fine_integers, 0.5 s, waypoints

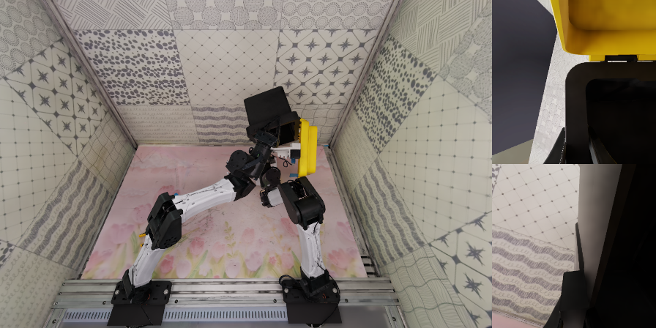R 523 -139 234, 92 13 37, 1 -95 30, 17. L 405 -174 461, 70 -45 55, 52 -21 -83, 19. Camera -120 -70 884, 63 -1 -77, -1 -100 0
52323,-13871,23405,16326,3899,24661,1688,40494,-17414,46084,-5032,10476,-18464,1932

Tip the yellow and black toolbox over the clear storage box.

52789,-13670,22216,17134,3944,24633,0,40492,-18353,44640,-4714,10439,-18046,0
